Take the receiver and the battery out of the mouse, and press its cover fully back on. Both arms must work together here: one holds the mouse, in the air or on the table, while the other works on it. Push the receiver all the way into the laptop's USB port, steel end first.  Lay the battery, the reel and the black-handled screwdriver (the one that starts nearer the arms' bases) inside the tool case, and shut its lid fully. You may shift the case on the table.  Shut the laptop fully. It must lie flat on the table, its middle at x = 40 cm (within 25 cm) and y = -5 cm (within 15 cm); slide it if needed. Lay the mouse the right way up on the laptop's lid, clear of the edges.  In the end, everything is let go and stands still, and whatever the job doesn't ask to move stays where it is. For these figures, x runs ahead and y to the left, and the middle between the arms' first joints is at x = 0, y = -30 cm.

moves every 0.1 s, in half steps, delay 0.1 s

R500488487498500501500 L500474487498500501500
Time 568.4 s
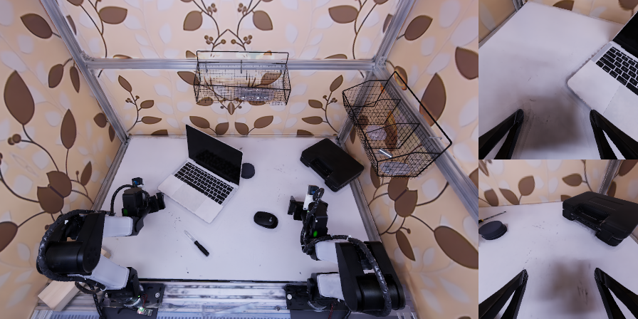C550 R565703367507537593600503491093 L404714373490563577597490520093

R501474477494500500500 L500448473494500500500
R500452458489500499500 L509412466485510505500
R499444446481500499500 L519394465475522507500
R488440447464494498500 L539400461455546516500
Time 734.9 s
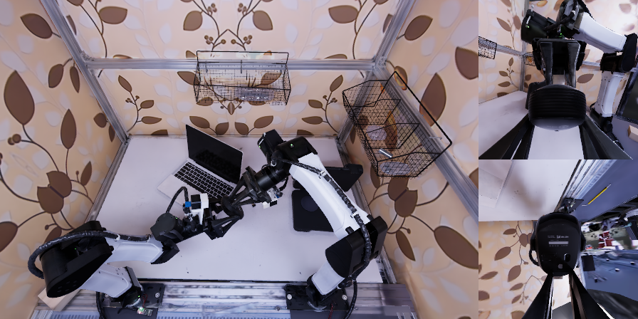C550 R494649328422554469528486405019 L497654329592474529525483405057

R476508505
R478508504
R481508506
R481508506
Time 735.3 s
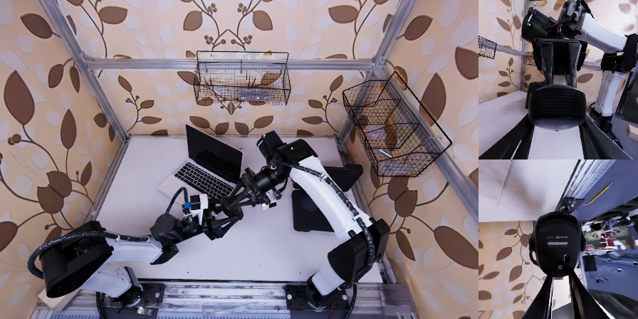C550 R493649328421554470526485405019 L497654329592474528525483405057

R481508506
R481508506
R481508506
R481508506
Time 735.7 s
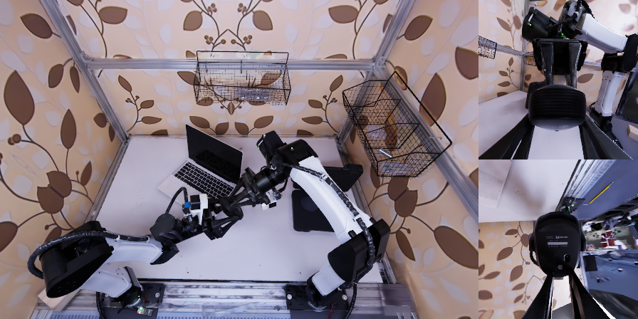C550 R493649328421554471525485404019 L496654329592474529525483405057

R482508503
R482508503
R482508503
R482508503
R482508503
R482508503
R482508503
R482508503
R482508503
R494500508
R503496512499498504500
R512490513500498506500
R511490516500498506500
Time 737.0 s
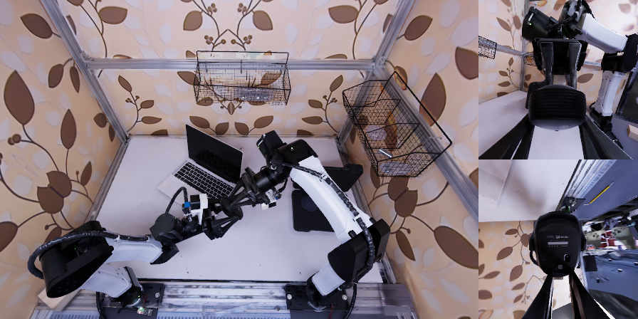C550 R493648328421554470527486405019 L497654329592474528525483405057

R515488516499500504500
R515488516499502504500
R518488518
R520488517497502503500
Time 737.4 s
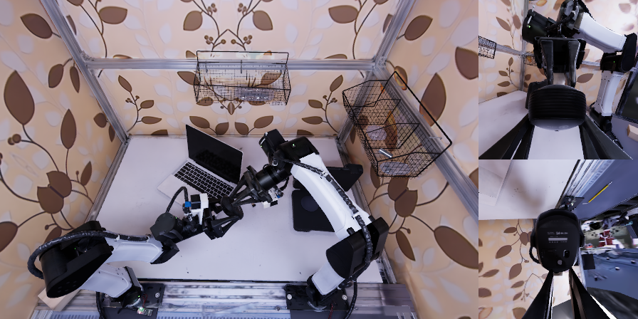C550 R495647329421553470527486405019 L497654329592474528525483405057

R518488518
R519490515497502503500
R514494512
R510496512
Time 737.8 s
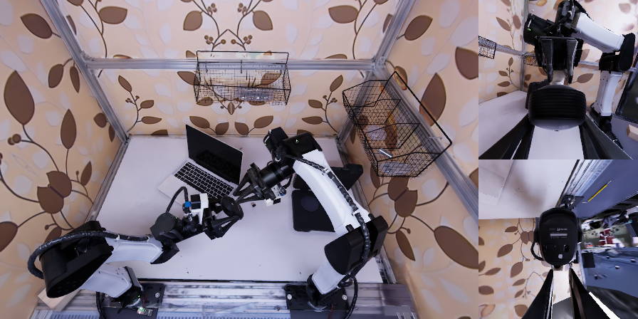C550 R497645330420552469527485405019 L497654329592474528525483405057

R505496511
R504498513
R504498513
R503500512
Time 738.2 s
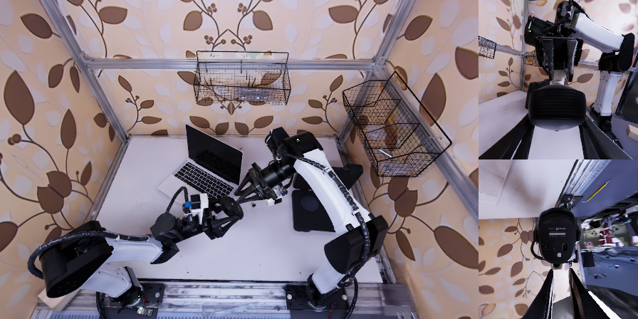C550 R498645330420551469527485405019 L497654329592474528524483404057

R502500506
hold
hold
hold
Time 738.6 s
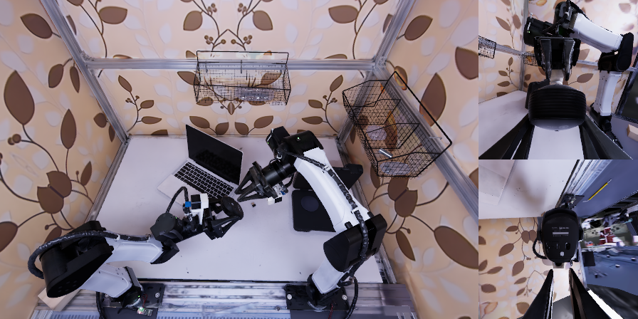C550 R498645331419551470526485405019 L497654329593475528524483404057

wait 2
R519520513527494494540 L483510499499500502490
R538540524556488485540 L464520498495498506490
R570562540590474471540 L475556541478490523490
R594578549615464460533 L491584582461482539490
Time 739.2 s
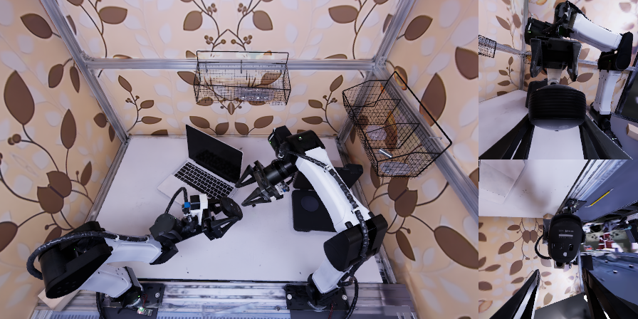C550 R502649335422558476530500405066 L495656330593477530526482405057

R615578556626452446524 L502614620444474552490
R629576562629444437508 L504634634432470560490
R641564567623436424500 L484650630425466564490
R650558568615434416500 L462658620421464565490
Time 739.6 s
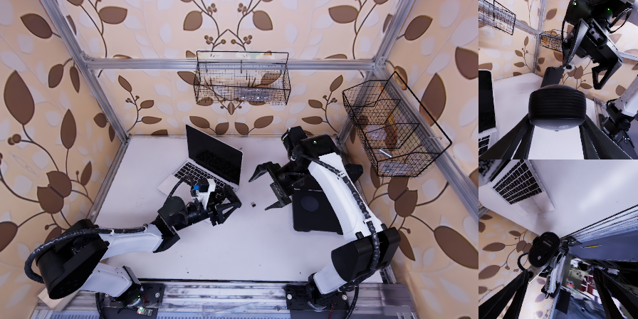C550 R519658342442582500555539426090 L497667350590506544544469416057

R659544565602430407500 L436648602421462563490
R664532562591432400500 L422638588421460559490
R672514553576432392500 L405626568421460557490
R679500547566432384500 L392618551420460555490
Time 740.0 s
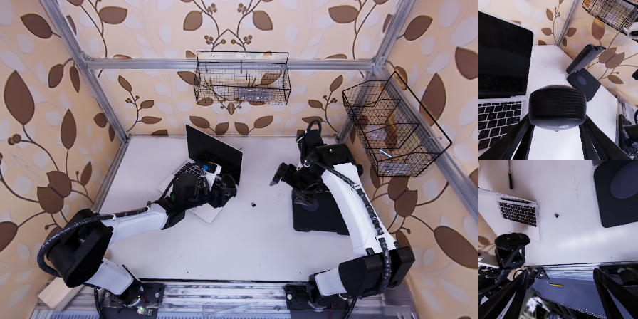C550 R541664349474593525588533466090 L489683368574544551567458439057

R639494532546454409500 L382608539420460553490
R597492519531474436500 L378602532418460554490
R556492515520488463500 L378596526415460552490
R534494515514494477500 L376592518415458550490
